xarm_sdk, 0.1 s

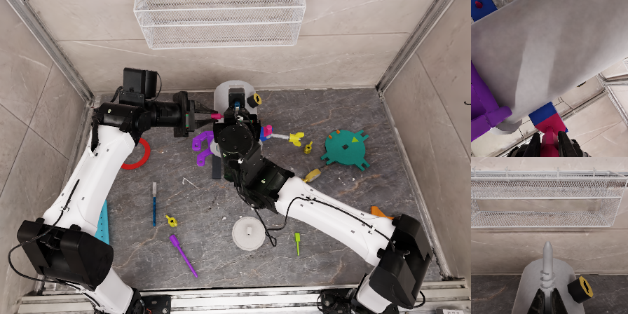R 429 14 334, 100 -1 -7, -1 -100 0, 8. L 424 74 295, 24 -87 -43, 86 -2 50, 13. Camera 33 30 838, 45 -2 -89, -4 -100 0
right.set_servo_cartesian([429.4, 14.0, 333.8, -178.3, -85.8, -2.4])
right.set_gripper_position(77)
left.set_servo_cartesian([424.2, 73.6, 294.6, 130.8, 48.3, 48.0])
left.set_gripper_position(123)

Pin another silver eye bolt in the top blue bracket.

right.set_gripper_position(0)
left.set_servo_cartesian([424.3, 69.4, 293.5, 130.1, 48.4, 47.1])
left.set_gripper_position(0)
